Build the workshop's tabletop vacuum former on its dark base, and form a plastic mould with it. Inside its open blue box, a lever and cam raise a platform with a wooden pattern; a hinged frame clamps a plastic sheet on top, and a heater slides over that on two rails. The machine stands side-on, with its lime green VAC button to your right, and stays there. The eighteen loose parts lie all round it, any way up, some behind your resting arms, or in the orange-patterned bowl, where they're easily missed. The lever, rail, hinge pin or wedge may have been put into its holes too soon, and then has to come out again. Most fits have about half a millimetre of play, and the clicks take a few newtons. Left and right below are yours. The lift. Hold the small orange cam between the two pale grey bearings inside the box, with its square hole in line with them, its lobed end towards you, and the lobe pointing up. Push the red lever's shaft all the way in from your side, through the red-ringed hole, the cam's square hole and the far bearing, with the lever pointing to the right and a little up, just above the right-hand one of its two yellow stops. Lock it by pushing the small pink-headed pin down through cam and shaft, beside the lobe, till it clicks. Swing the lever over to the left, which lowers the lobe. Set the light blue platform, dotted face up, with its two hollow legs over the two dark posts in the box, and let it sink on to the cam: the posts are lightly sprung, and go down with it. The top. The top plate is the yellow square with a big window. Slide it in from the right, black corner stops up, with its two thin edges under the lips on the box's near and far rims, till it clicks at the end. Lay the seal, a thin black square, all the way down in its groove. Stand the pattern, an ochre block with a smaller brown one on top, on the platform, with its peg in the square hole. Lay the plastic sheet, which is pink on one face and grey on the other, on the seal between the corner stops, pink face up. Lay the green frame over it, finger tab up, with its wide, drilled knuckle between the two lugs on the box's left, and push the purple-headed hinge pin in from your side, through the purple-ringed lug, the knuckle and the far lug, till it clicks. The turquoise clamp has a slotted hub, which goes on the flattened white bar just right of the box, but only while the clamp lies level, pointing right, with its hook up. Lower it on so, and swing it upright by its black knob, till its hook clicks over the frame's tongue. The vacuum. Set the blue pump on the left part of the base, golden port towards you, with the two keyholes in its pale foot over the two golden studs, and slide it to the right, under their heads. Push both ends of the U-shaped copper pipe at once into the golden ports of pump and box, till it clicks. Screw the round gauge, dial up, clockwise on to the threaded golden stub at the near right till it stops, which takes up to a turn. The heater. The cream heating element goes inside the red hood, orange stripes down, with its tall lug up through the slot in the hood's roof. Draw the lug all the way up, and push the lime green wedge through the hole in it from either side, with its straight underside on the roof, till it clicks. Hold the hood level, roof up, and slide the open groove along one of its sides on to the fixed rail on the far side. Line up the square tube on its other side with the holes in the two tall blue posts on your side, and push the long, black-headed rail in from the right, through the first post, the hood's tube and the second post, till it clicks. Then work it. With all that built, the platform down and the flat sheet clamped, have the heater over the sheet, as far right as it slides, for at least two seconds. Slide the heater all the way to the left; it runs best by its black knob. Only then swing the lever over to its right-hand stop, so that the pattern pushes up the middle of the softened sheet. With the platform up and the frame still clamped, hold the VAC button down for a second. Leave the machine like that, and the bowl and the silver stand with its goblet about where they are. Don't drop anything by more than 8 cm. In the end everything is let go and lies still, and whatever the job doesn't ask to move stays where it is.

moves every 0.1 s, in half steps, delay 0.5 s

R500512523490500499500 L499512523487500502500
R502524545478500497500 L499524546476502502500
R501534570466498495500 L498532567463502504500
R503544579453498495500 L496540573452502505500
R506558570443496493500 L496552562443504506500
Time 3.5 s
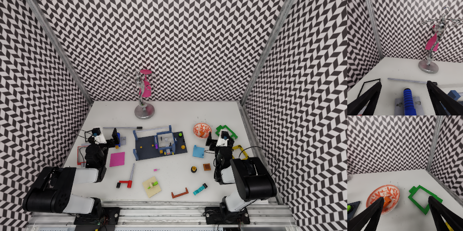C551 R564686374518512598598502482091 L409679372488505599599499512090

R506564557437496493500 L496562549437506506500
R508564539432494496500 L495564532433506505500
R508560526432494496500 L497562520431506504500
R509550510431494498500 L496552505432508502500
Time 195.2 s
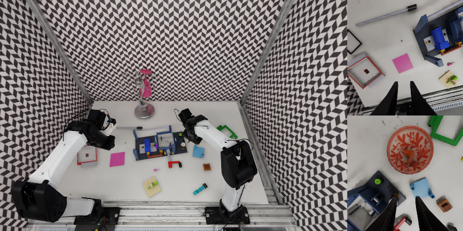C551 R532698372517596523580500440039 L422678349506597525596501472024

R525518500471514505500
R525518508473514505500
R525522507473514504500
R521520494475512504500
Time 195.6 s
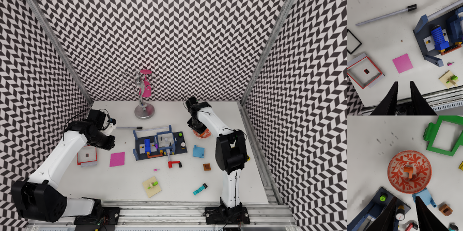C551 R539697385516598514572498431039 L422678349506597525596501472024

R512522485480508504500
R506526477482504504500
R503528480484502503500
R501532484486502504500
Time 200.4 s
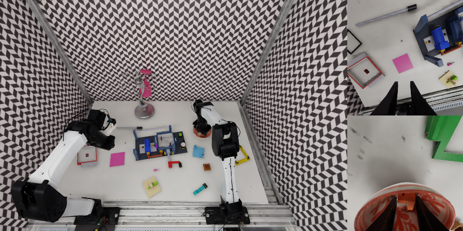C551 R548717390513599495564488424039 L422678349506597525596501472024

hold
hold
hold
hold
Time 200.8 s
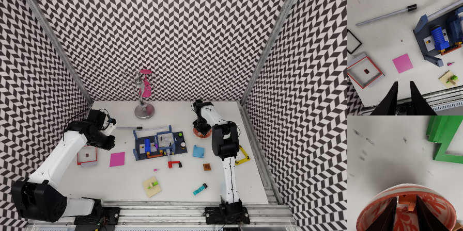C551 R548717390514599496564488424039 L422678349506597525596501472024

hold
hold
hold
R500500500500500500495
R500500500500500500495
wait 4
R497500497499500502494
R498498499499500502494
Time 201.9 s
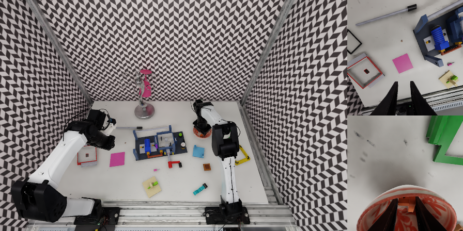C551 R549718391514599497564488424035 L422678349506597525596501472024

R498498499
hold
R497498501
R497498503
R497498501499500502489
R497498501499500502489
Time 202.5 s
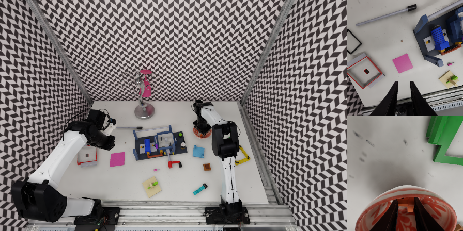C551 R549718391514599496564488424031 L422678349506597525596501472024

R497498501499500502490
R497498501
R497498501
R498480499
R501464498
R501448496
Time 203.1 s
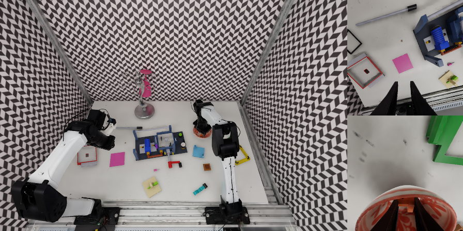C551 R549718391514599496564488424030 L422678349506597525596501472024

R502442494
R503456491
R504472489
R504484489
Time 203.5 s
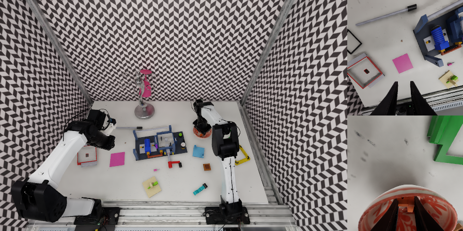C551 R548717391513599496564489424030 L422678349506597525596501472024

R503486491
R502486494
R501486496
R501486498
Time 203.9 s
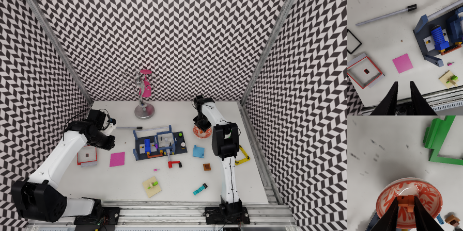C551 R548711392513599497564489424030 L422678349506597525596501472024

R501486498
R502486501
R502488501
R501488503
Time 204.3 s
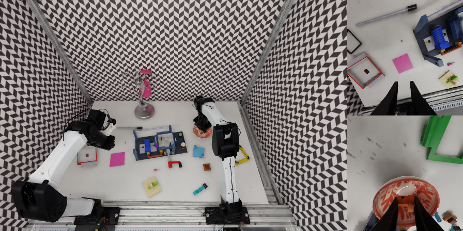C551 R548711391513599495564488424030 L422678349506597525596501472024

R501488503
R500492500
R500498500
hold
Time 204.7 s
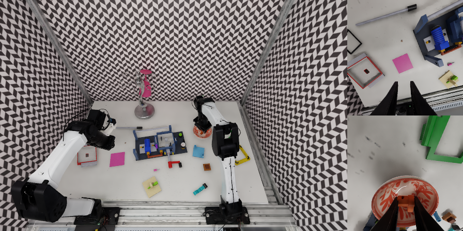C551 R548711390513599494564487425030 L422678349506597525596501472024

hold
hold
hold
hold
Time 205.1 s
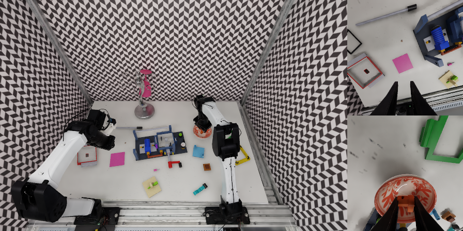C551 R548709391513599496564489424030 L422678349506597525596501472024

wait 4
R484500503502502505490 L522492510507514498500
R467496504506504513490 L543486521515528494500
R452492505507508522490 L561478531522540493500
R439486506509510529490 L572472537528546493500
R429478510512510532490 L577466539530548491500
R427476509512512534490 L577462539533550490500
R425476508511512536490 L579456535533550490500
R427474509511512536490 L581452534536550489500
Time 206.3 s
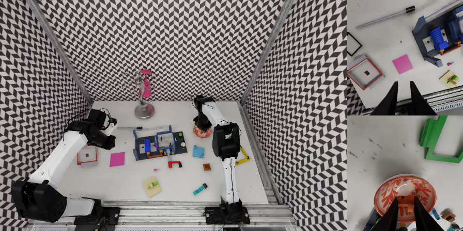C551 R548709390512599496564489424030 L424678350507596526595502468024

R426474506509510535490 L585448531537550490500
R422472505509510537490 L585442531538550488500
R410464503509510543490 L586438527540550488500
R403456500508510549490 L585434523540550488500
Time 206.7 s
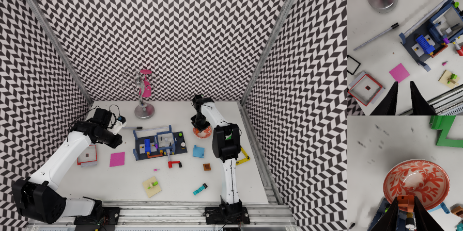C551 R540707390500600499561499421030 L433676354516593534586504449024

R397446499507510553490 L586430519542550489500
R393440497507508555490 L583426516542548487500
R411450499505506546490 L567430514536538487500
R413448494503504547490 L566428512536536487500
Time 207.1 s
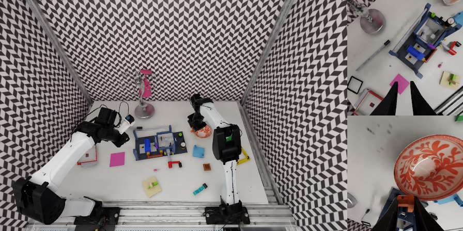C551 R531704390487599503557510418030 L443672357526588540572510432024

R412444491500504549490 L569424509538538488500
R421448490500502544490 L565428507534534486500
R418438487499500546490 L566422504537536485500
R415432482498498548490 L569418502539538486500
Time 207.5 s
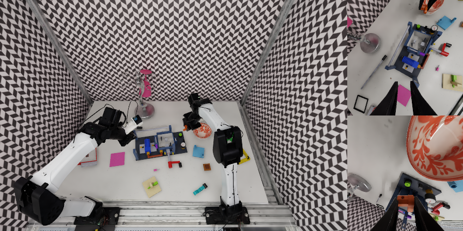C551 R519698389468594506549522416030 L453669358537582544557518420024

R426438483500498544490 L563422501536534487500
R424432476497496546490 L568420498539536486500
R421426471496494549490 L572420499539536486500
R429430474495494545490 L566424497537534485500
